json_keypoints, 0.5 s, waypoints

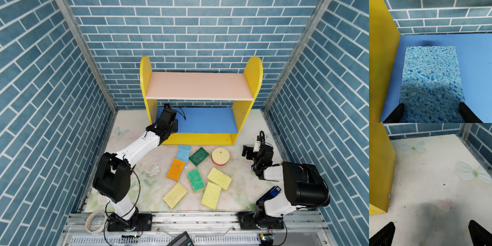R 368 -357 63, 86 -14 -50, -16 -99 1, 94. L 455 137 199, 79 -1 -61, -2 -100 -1, 63. Camera -118 59 894, 63 -1 -77, -1 -100 0
{"right": {"points": [265.3, -340.4, 122.9, 377.1, -301.4, 62.9, 359.0, -413.5, 63.7]}, "left": {"points": [359.8, 138.2, 272.8, 453.7, 95.5, 198.9, 455.5, 178.4, 199.8]}}

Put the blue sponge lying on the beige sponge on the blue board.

{"right": {"points": [265.3, -340.5, 123.0, 377.2, -301.5, 63.1, 359.0, -413.6, 63.8]}, "left": {"points": [388.9, 141.1, 236.5, 481.3, 106.0, 162.0, 484.1, 166.1, 161.5]}}
